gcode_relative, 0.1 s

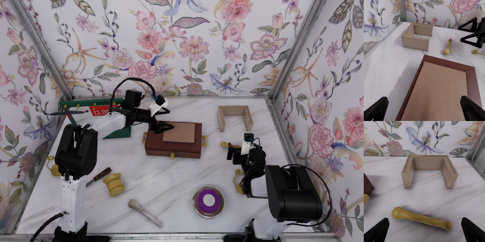R 375 -313 83, 95 0 -30, 1 -100 2, 94. L 477 0 137, 17 -90 -39, -97 -22 7, 94. Camera -144 -53 865, 64 0 -77, -1 -100 0

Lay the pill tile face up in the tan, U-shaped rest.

T2 G91 G1 X2.9 Y-7.3 Z-3.3 A0.1 B0.5 C-1.9 S94.0
